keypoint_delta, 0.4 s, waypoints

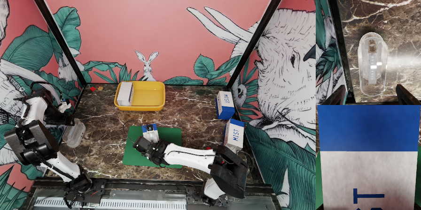R -31 773 322, -10 79 61, 98 -2 18, 79. L -516 733 424, 1 100 10, 100 0 -6, 79. Camera 878, 0 80 60, 100 0 0

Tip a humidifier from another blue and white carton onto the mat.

R510507444494420568486432556 L500499499505500501496501501
